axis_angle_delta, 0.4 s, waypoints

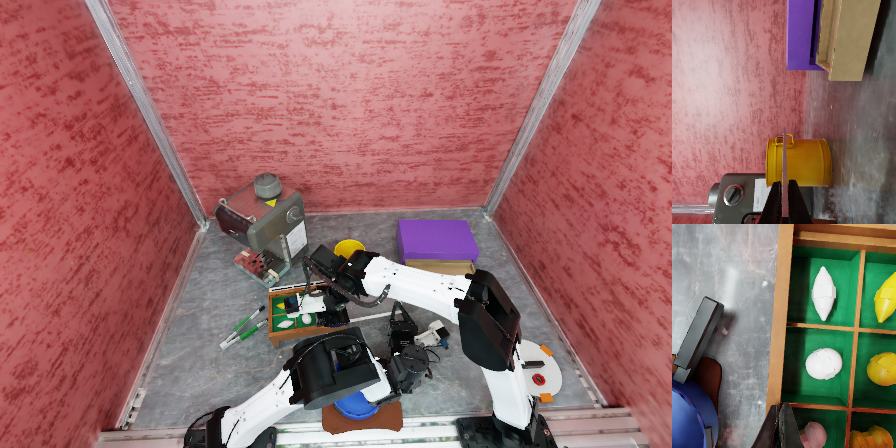R 240 102 105, -6 40 -91, 97 23 4, 0. L 282 -110 85, 100 -6 0, 0 -1 -100, 3. Camera -99 62 803, 70 -1 -71, -4 -100 -2

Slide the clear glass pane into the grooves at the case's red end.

right position: -0.3 -1.2 -0.8; rotation: -0.91 0.38 -0.17 2.9
left position: 0.7 2.0 0.1; rotation: 0.08 0.04 1.00 4.8; gripper: 0.0
